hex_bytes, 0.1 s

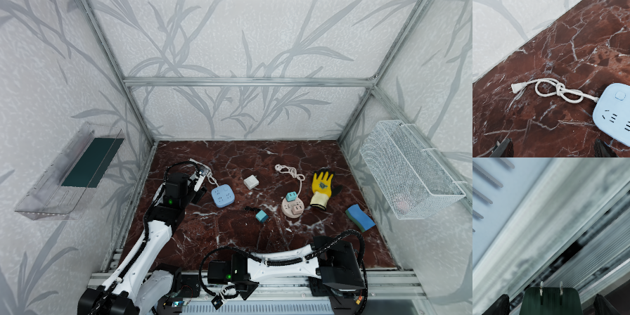R 22 843 94, 1 100 1, -65 0 76, 65. L -154 672 418, 18 52 83, 82 38 -42, 60. Camera 864, 1 78 63, 100 -1 0

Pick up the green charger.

800800800800800800B6B800800800800800800576
